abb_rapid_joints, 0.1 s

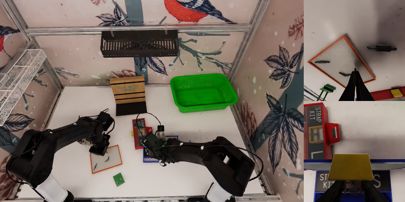R joints 50 93 45 -21 24 47, 258 -100 37, 51 -1 -86, -1 -100 0, 38. L joints -25 98 57 -49 0 -99, 252 188 33, -1 0 -100, 96 -27 -1, 4. Camera -116 -58 876, 63 0 -77, -2 -100 -1
T_ROB_R: MoveAbsJ [50.4,92.7,44.9,-21.1,23.7,46.6], vmax, fine, tool0;
T_ROB_R: g_MoveTo 37.7;
T_ROB_L: MoveAbsJ [-25.0,97.7,56.8,-49.3,0.2,-99.2], vmax, fine, tool0;
T_ROB_L: g_MoveTo 3.7;

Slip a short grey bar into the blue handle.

T_ROB_R: g_MoveTo 0.0;
T_ROB_L: MoveAbsJ [-25.1,96.2,57.6,-50.5,-0.1,-99.3], vmax, fine, tool0;
T_ROB_L: g_MoveTo 0.0;
